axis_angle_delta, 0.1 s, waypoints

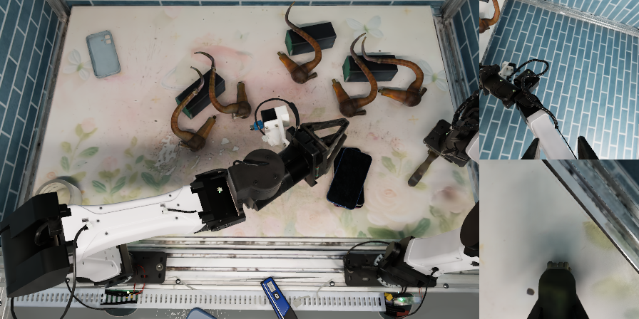R 302 -465 30, 32 -24 -91, -63 -77 -2, 22. L 210 -136 310, 59 -81 -2, 22 14 96, 33. Camera -30 22 843, 34 2 -94, 1 -100 -1

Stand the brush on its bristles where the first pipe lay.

right position: -0.3 -0.4 -0.5; rotation: -0.54 0.74 -0.40 1.1; gripper: 0.0
left rotation: 0.95 0.30 0.10 0.6; gripper: 3.4
